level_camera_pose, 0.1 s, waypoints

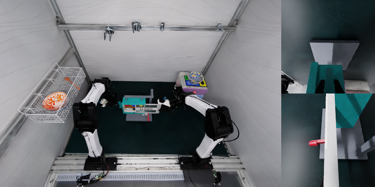R 157 729 455, -77 64 -1, -1 1 100, 5. L -163 720 487, 42 91 -2, 0 2 100, 10. Camera 865, 1 76 64, 100 -1 0
R539682364423564499499501600005 L459680372542591498500502600010

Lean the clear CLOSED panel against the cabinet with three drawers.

R550682362426567500500499600000 L459680372542591498500502600000
